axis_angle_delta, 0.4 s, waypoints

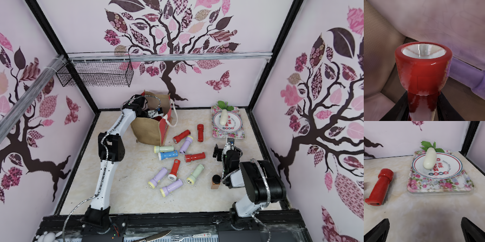R 360 -307 89, 94 -9 -34, -10 -99 -3, 93. L 575 117 79, 31 -45 -84, -94 -25 -22, 35. Camera -128 -59 913, 64 0 -77, -2 -100 -1

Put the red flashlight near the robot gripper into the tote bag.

left position: -0.4 -0.1 -2.2; rotation: -0.11 0.90 0.42 2.4; gripper: 0.0
